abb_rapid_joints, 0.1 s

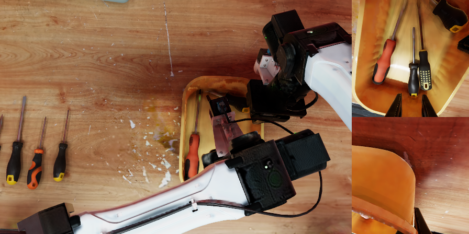R joints 19 116 82 -69 -16 14, 291 -170 48, -28 19 -94, -1 -98 -20, 4. L joints -67 129 118 -75 -8 -85, 198 -103 100, 16 2 -99, 31 -95 3, 25. Camera 157 0 763, 18 0 -98, 4 -100 1
T_ROB_R: MoveAbsJ [18.9,115.9,81.7,-68.7,-16.0,14.5], vmax, fine, tool0;
T_ROB_R: g_MoveTo 4.0;
T_ROB_L: MoveAbsJ [-67.0,129.5,118.1,-75.2,-8.4,-85.2], vmax, fine, tool0;
T_ROB_L: g_MoveTo 25.3;

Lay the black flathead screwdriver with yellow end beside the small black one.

T_ROB_R: g_MoveTo 0.0;
T_ROB_L: MoveAbsJ [-67.6,133.7,123.0,-79.0,-9.7,-87.2], vmax, fine, tool0;
T_ROB_L: g_MoveTo 24.8;
